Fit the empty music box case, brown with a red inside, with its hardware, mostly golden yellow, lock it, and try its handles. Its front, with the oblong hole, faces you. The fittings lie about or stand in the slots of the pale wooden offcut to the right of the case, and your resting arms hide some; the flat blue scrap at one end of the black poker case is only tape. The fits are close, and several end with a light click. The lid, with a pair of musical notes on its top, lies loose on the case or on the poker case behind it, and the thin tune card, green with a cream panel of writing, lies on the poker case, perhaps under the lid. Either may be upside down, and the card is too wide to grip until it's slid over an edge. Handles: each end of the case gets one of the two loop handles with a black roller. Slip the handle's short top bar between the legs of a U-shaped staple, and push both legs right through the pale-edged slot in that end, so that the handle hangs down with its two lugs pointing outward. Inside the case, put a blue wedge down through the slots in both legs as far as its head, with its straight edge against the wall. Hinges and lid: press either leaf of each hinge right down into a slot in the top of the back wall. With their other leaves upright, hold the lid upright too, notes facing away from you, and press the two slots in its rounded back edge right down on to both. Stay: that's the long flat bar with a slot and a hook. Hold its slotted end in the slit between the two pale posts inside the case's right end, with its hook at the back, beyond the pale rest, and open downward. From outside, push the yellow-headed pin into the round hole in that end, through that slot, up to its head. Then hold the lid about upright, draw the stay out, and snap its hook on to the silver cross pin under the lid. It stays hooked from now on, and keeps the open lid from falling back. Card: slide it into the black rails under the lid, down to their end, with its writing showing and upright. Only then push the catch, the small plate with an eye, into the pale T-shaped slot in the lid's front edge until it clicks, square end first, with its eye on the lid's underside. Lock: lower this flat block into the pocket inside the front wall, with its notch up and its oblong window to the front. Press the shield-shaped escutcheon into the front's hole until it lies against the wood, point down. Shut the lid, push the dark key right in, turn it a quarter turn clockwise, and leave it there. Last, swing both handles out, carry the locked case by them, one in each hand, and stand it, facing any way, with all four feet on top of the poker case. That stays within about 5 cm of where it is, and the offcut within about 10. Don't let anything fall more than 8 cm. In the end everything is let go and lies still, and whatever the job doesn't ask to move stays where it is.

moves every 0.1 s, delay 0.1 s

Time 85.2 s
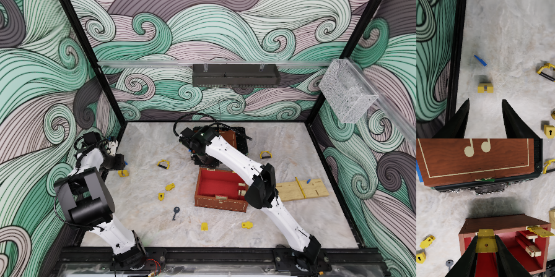C549 R505686371517594528598487483028 L397695375496591542600500509053

R506499496
R505499496
R505499496
R506499496
R505499496
R505499496
R505499496
R506499496498500498490
R506499496498500497490
R506499495498500497490
R506499495498500497490
R506496496499501499490
R506492497501501501490
R505493497
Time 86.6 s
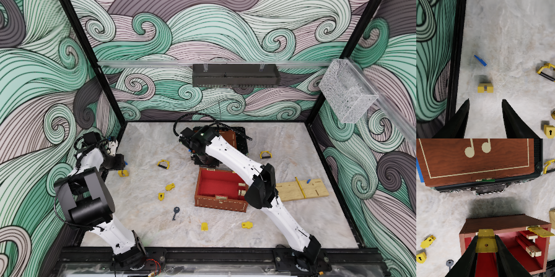C549 R505687370518594528598487483028 L397695375496591542600500509053

R503490499
R497484503504501505490
R497484503504501505490
R497484502504501505490
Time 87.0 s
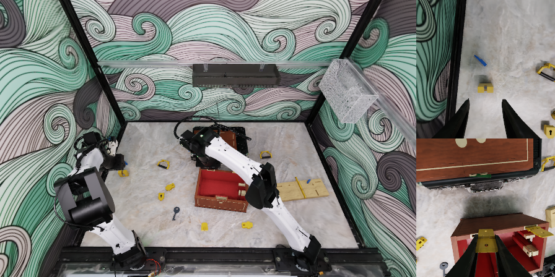C549 R507689369521594526597483483028 L397695375496591542600500509053

R497484502504501505490
R497485502504501505490
R497489503503501504490
R497496503502500503490
R496503503
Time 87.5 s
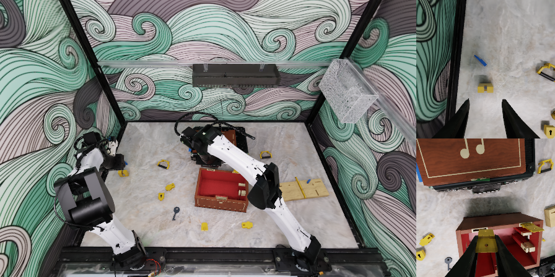C549 R507684369518594528598487482028 L397695375496591542600500509053

R496504503
R494502504
R494502504
R494502504
R495502504
R494501504
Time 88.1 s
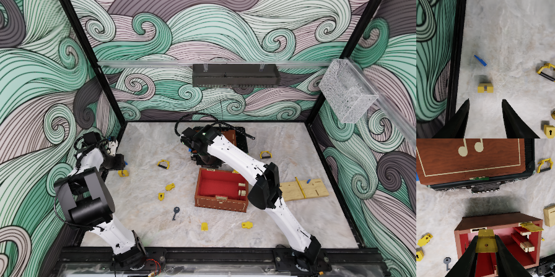C549 R507684369519594527597485482028 L397695375496591542600500509053

R494500505502500503490
R492498505503500504490
R493498506503500504490
R494498505502500503490
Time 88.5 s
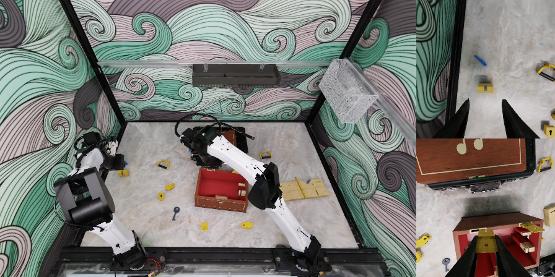C549 R507685369519594527597485482028 L397695375496591542600500509053

R496498503
R497498501
R498499501
hold
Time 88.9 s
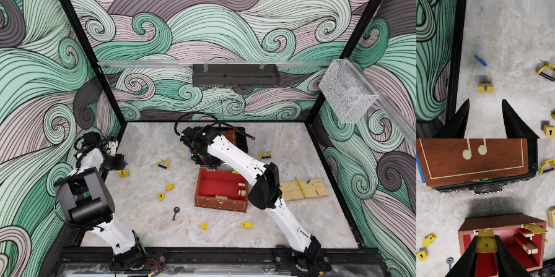C549 R506684370517594529598488482028 L397695375496591542600500509053

hold
R497502499500498499490
R494503497
R493503497500497499490
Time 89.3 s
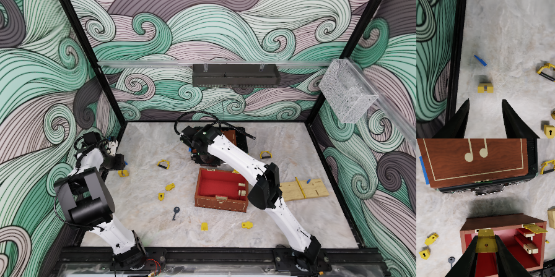C549 R505683370515594530598490482028 L397695375496591542600500509053

R494505494499496497490
R496510490497495495490
R498513492497496494490
R500516495497497495490
